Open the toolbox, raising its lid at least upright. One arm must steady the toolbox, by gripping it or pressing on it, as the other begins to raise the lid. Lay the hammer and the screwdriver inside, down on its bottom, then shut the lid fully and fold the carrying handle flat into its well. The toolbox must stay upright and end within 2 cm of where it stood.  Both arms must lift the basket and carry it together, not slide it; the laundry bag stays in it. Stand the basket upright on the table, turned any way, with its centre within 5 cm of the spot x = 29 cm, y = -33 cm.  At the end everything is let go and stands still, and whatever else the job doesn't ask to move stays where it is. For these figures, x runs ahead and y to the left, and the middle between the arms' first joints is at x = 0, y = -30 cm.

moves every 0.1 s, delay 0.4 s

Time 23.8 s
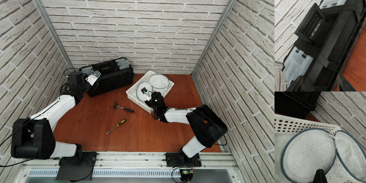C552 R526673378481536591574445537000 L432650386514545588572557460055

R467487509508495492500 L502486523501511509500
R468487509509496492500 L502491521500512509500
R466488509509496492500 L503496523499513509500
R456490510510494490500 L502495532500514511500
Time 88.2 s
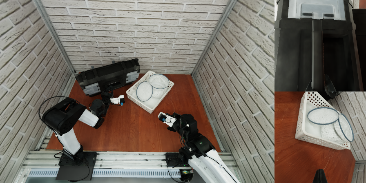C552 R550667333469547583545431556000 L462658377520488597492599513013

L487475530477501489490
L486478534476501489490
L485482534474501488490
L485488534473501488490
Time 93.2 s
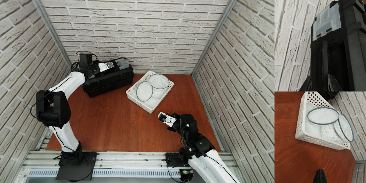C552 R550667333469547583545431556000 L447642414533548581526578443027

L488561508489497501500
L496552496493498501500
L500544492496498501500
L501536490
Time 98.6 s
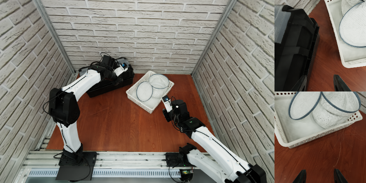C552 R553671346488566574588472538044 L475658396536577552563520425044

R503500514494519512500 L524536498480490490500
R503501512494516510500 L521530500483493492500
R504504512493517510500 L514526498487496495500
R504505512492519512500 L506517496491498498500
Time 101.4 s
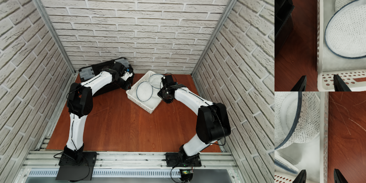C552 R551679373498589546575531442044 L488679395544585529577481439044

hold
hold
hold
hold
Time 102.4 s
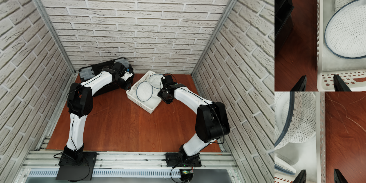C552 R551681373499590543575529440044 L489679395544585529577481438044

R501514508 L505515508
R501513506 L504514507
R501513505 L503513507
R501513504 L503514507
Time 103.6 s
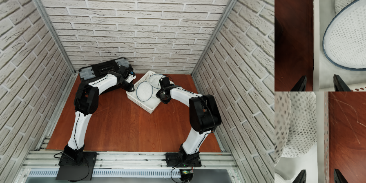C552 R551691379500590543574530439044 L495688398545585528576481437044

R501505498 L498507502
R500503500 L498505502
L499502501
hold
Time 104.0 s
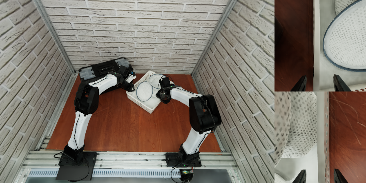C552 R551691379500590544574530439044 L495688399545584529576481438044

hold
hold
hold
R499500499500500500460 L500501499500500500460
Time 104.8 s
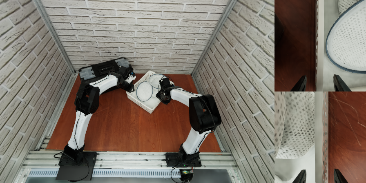C552 R551692379499590544575530440034 L495690399544585530577482439034

R498499500500500501492 L501500498499501499492
R499491500 L501493498
R499484500 L501485498
R498474499 L500476496
R497465497 L499467495
R497458496 L499461494
R497453496503501501492 L498455493502501498492
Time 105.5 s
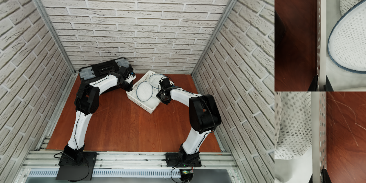C552 R552692379501590543575528440008 L494690400543585530577483439009

R497458499505501501492 L498459496503501498492
R497463503506501501492 L498462500505501498492
R497468507507501501492 L499467503506501498492
R497471508507500501492 L500470503506501498492
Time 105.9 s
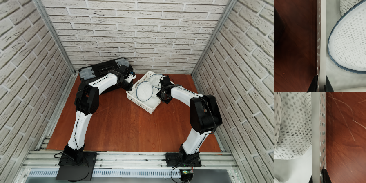C552 R552689377500592539575526439008 L494687398542587526577480440009

R497472509508500501492 L500470504507501498492
R497472509508500501492 L500470504507501498492
R497474510508500501492 L500472505507501498492
R498480509507500501492 L501479504505501498492
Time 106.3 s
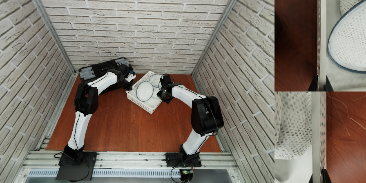C552 R552686375500593537575524438008 L494685396542587524577479440009

R498489507504501501492 L502489503503501499492
R498498504 L502499500
R498502503 L501504498
R498502503 L501504499
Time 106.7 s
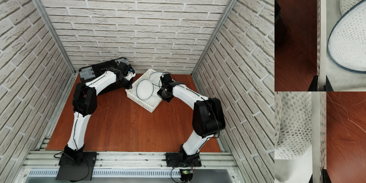C552 R551681376500591541575527440008 L494679396543586528577481439009

R498502503 L501504498
R498502503 L501504498
R499502503 L501504499
R499502503 L501504499
R499502503 L501504499
R500502503 L501504499
R500502502 L501504499
R501502501 L501504499
R501501501 L501504499
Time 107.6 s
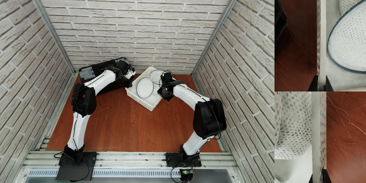C552 R551679377501590543575528440008 L493676397544585530577482439009

L501504499
L501504499
L501504498
R496499493 L497502490
R491497484 L492500482
R485494472 L484496469
R480488463 L479489461
R485482468502501501492 L486483468
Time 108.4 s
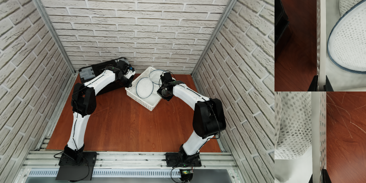C552 R551679377500590543575528440008 L493676398544585531577482439009

R487480468503501500492 L487481468
R486483466 L486485466
R484488461 L483490461
R482490458500501501492 L482492459
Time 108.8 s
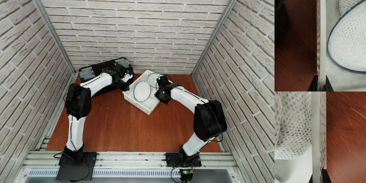C552 R546680369500592540575526440008 L488678390543586528578481440009

R483492458 L483494460500501500492
R483494457 L483497459
R483495457 L483497459
R483495457 L483498459
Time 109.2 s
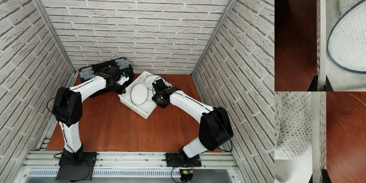C552 R540677359500591541576527440008 L482675380543585529578481440009

R484495461502501499492 L484498462
R485499462 L484502463
R485503463 L485506463
R490505470 L489507471
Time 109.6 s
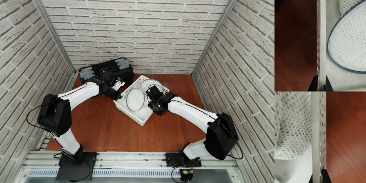C552 R533676347499592540575527440008 L475674367543586529578481440009

R492510475 L492512475
R494514480503500499492 L494516480
R497511486504500499492 L496513485
R499514495504500499492 L499515493
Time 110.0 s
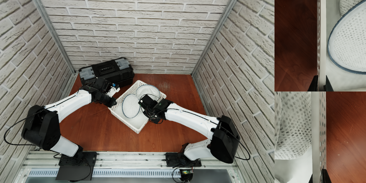C552 R526677334500592539575526440008 L468676355542586528578481440009

R502516503505500499492 L501516501503500499492
R502516504505499499492 L501516502503500499492
R502516505504499499492 L501517502
R502514505504499499492 L501515502
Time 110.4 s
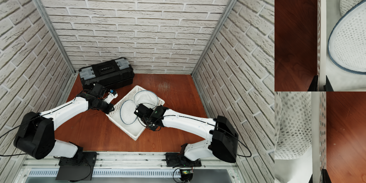C552 R523682327500593538575525439008 L465681348543586527578480440009

R502513505504499499492 L501514502
R503511504504499499492 L502513502
R503507504504499499492 L502509502
R503507504504499499492 L501509501
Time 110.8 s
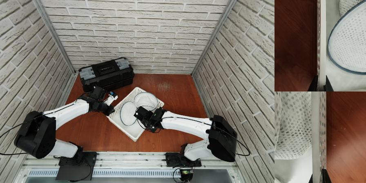C552 R523687326500592538575526439008 L465685347543586528577481440009

R502509503503499498492 L501511499
R502510503503499498492 L500513499
R502510502502498498492 L500513498
R503508501 L500511496
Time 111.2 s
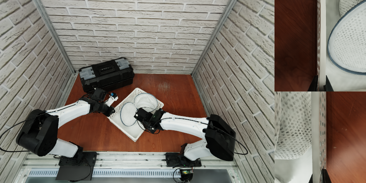C552 R523690327500592539574527439008 L465688348544585529577482439009

R503506500 L500510494497499501492
R502505499 L500509494497499501492
R502505499 L500509493497499501492
R502505499 L500509493497499501492
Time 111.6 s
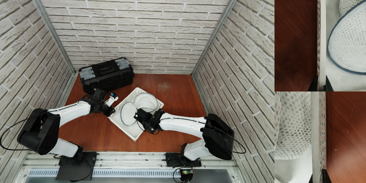C552 R523692328500591541574527438008 L466689349544584531577483438009

R502504498 L499508493496499501492
R502504498 L499508493496499501492
R502503498 L499507492496499501492
R502502497 L499506492496499501492
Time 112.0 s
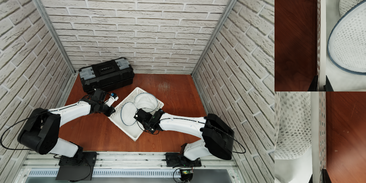C552 R523692328500591541574528438008 L466689350544584532577483438009

R501502497 L499506492496499501492
R501502497 L499506493496499501492
R501502497 L499505493496499501492
R501502497 L499505493496499501492
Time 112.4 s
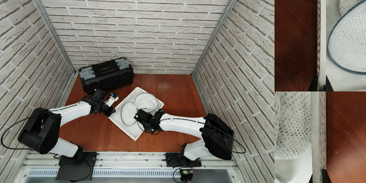C552 R524692328500591543574528439008 L466690350544584532577483438009

R501502497 L499505494496500501492
R501502497 L499505493496500501492
R501502497 L499505493497500501492
R501502497 L499505494497500501492
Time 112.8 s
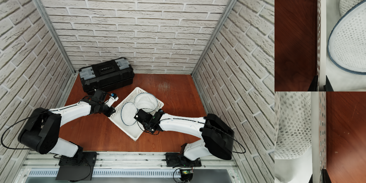C552 R524692328500591543574528439008 L466690350544584532577483438009

R501502497 L499505494497500501492
R501502497 L499504494497500501492
R501502497 L499504494497500501492
R501502497 L499504494497500501492
R501502497 L499504494497500501492
R501502497 L499504494497500501492
R501502497 L499504495
R501502497 L499504495
R501502497 L499503495
R501502497 L499503495
R501502497 L499503495
R501502497 L499503495
R501502497 L499503495
R501502497 L499503495
R501502497 L499503495
R501502497 L499503495
R501502497499499500534 L500503495498500501534
R501502497499499500534 L500503495498500501534
R504502496499499498525 L498503497499501501524
R514504492497500493500 L493495513505498500500
R516504492497500492500 L494494515506498500500
R516504493497500492500 L495494514506499501500
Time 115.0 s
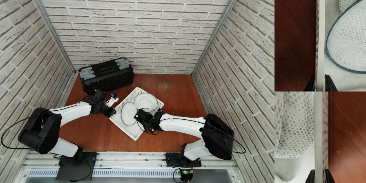C552 R521692329497590543574532440028 L467692347544585528577480439029

R516504493497500492500 L498494512506500501500
R514503494497500493500 L499494511506500501500
R514488494498500495500 L497480512505500501500
R514473493499501496500 L495467512504499500500
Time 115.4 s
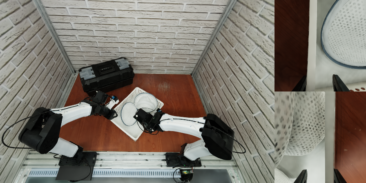C552 R520692329494590544573534441041 L467693345545586525577478440041

R513457493 L492453511503499500500
R509447494 L491446506
R510441491 L487442499
R514438486 L485441492497502501500
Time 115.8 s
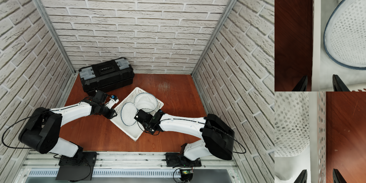C552 R523693327499591541575528440041 L466693346544586526577480439041

R513457488 L488459488496502501500
R512476493500502498500 L494479485495502500500
R510495496499503497500 L499497483494503500500
R506498499499502498500 L500501487494502500500
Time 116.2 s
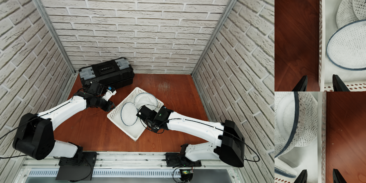C552 R525679325498591542576529441041 L464677352544584533578483440041

R502498501 L502498492497501499500
R501497502 L502497494
R499497503 L503496497
R499496503 L502496498
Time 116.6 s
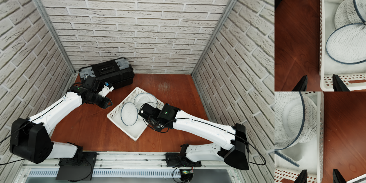C552 R528669322499591541576528442041 L460667351543585532578484439041

R498497503 L502495499
R498497502 L502495500
R498498501 L501496501
L501497501
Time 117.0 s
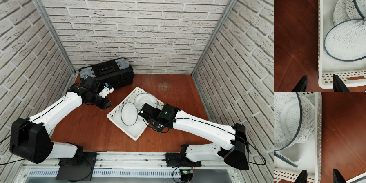C552 R529669322500591541576526441041 L460668349543586529577482439041

L500499501
hold
hold
hold
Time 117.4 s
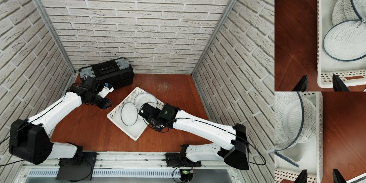C552 R528668322500591541576527441041 L460667349544585529577481439041

hold
hold
hold
hold
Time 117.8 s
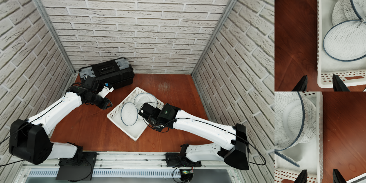C552 R528668322499591541576528441041 L460666349544585529577481439041

hold
hold
hold
hold
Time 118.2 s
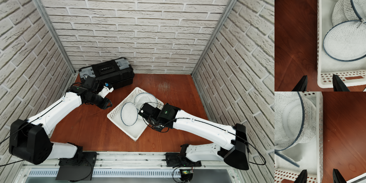C552 R528668322500591541576527441041 L460666349544585529577481439041

hold
hold
hold
hold
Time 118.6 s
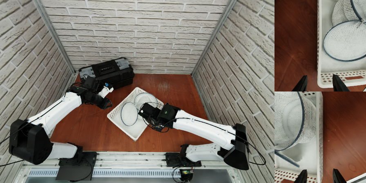C552 R528668322500591541576527441041 L460666349544585529577481439041

done
